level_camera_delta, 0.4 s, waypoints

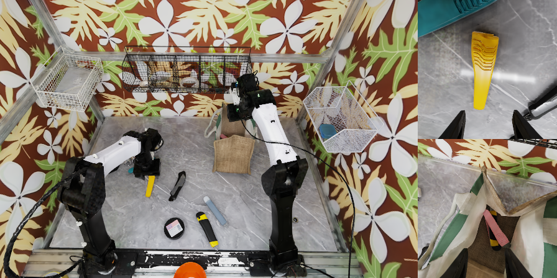R 107 622 625, -20 82 53, 96 7 26, 40. L -251 816 441, -3 100 -6, 99 3 10, 51. Camera 886, 0 78 63, 100 0 0

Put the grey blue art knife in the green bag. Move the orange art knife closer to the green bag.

R492476441491504491501 L490496509504505497501
